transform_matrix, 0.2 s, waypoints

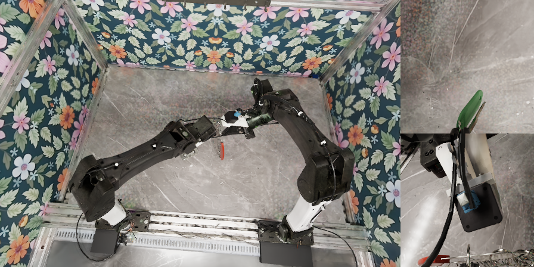R 312 -58 198, -24 77 -59, 95 31 1, 1. L 287 95 130, 37 13 -92, -81 -44 -38, 3. Camera -2 16 884, 41 2 -91, 7 -100 0
right matrix: -0.193 0.951 -0.241 0.312 0.559 0.309 0.770 -0.058 0.806 0.014 -0.591 0.198; gripper: 0.001
left matrix: 0.452 -0.814 0.365 0.287 -0.890 -0.436 0.130 0.095 0.053 -0.384 -0.922 0.130; gripper: 0.003

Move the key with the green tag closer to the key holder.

right matrix: -0.193 0.936 -0.294 0.307 0.545 0.351 0.761 -0.059 0.816 -0.013 -0.578 0.199; gripper: 0.000
left matrix: 0.470 -0.876 0.114 0.282 -0.883 -0.468 0.040 0.093 0.018 -0.119 -0.993 0.107; gripper: 0.000
